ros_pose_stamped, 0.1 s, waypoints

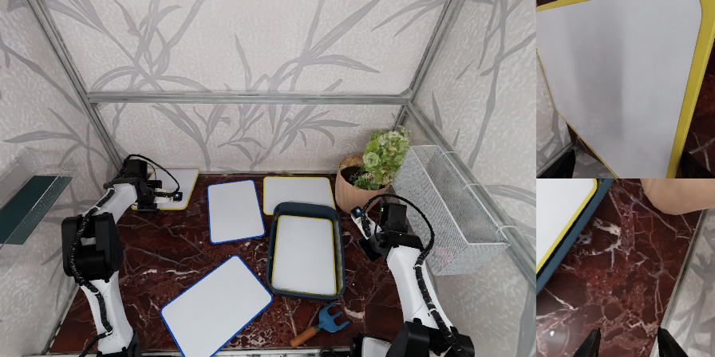R 300 -384 151, 51 -15 -85, 38 -84 38, 43. L 525 357 90, 51 2 -86, -86 1 -51, 75. Camera -121 -34 888, 69 -3 -73, -2 -100 2
right_pose: {position: {x: 0.3003, y: -0.3843, z: 0.1508}, orientation: {x: 0.930, y: 0.243, z: 0.237, w: 0.145}}
right_gripper: {position: 0.0434}
left_pose: {position: {x: 0.5255, y: 0.3573, z: 0.0897}, orientation: {x: -0.681, y: 0.683, z: -0.181, w: 0.194}}
left_gripper: {position: 0.0747}

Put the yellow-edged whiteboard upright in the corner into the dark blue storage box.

right_pose: {position: {x: 0.3006, y: -0.3843, z: 0.1507}, orientation: {x: 0.929, y: 0.244, z: 0.236, w: 0.144}}
right_gripper: {position: 0.0440}
left_pose: {position: {x: 0.5574, y: 0.3570, z: 0.1246}, orientation: {x: -0.653, y: 0.654, z: -0.267, w: 0.273}}
left_gripper: {position: 0.0744}
